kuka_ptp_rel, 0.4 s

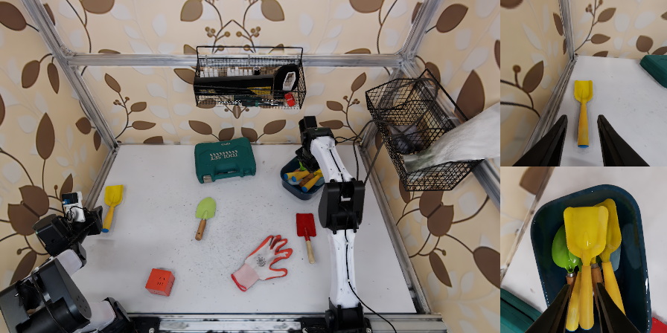R joints 5 140 134 -66 12 60, 542 -288 92, 32 -16 -93, -81 -55 -18, 36. L joints 38 75 25 22 28 13, 325 459 127, 92 10 -39, 12 -99 1, 46. Camera -132 -63 889, 64 1 -76, 0 -100 -1

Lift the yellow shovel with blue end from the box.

R: PTP_REL {A1 -0.19, A2 0.74, A3 -0.75, A4 1.46, A5 -0.06, A6 -0.19}
R: GRIP(34.9)
L: GRIP(46.4)
